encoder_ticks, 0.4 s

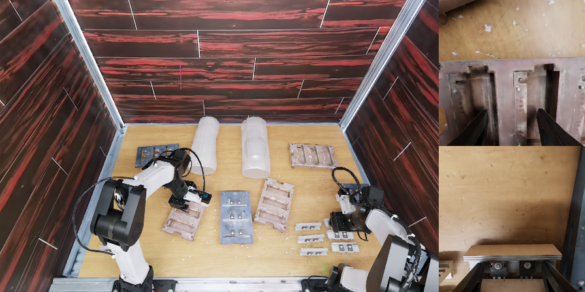R joints -26 73 32 -35 -8 -26, 214 -388 25, 28 0 -96, 0 -100 0, 61. L joints -16 102 67 -55 15 92, 284 178 46, -9 -24 -97, -95 32 1, 50. Camera -111 57 890, 63 0 -78, 0 -100 -1
1750,2877,2417,1653,1959,1757,61,1865,3214,2812,1420,2214,3095,50

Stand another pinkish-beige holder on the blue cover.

1752,2890,2417,1659,1959,1759,21,1864,3216,2805,1432,2213,3096,51
